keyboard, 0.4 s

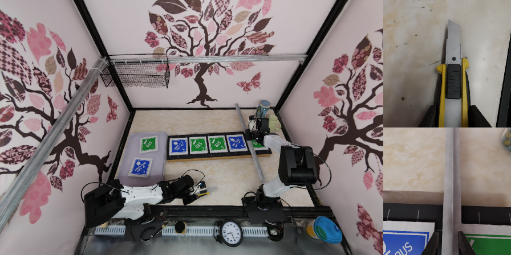R 341 819 577, -7 75 66, 100 1 10, 25. L 2 883 227, 60 79 15, 26 -1 -96, 40. Camera 902, -2 79 61, 100 3 0

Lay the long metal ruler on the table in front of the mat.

R> x1 L> f1 z20
